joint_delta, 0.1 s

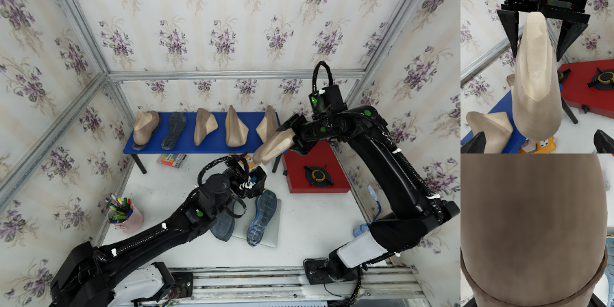R joints 17 94 111 -69 -11 68, 362 -150 335, 53 38 -76, -53 -56 -64, 77. L joints -54 72 46 24 -6 31, 269 -27 308, 69 -73 -4, -63 -57 -52, 94. Camera -74 83 789, 64 -6 -76, -8 -100 1

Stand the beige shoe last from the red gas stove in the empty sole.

R500504501499502504459
